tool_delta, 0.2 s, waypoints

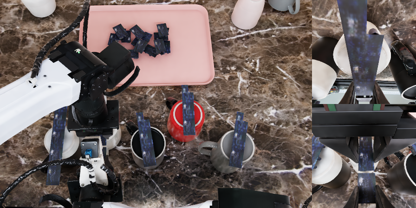R -109 683 142, -5 60 80, 100 0 6, 26. L -112 681 203, 1 98 -17, 100 0 6, 26. Camera 787, 2 93 38, 100 -2 0

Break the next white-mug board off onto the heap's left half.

R504503486498530503474 L499500497500500500474
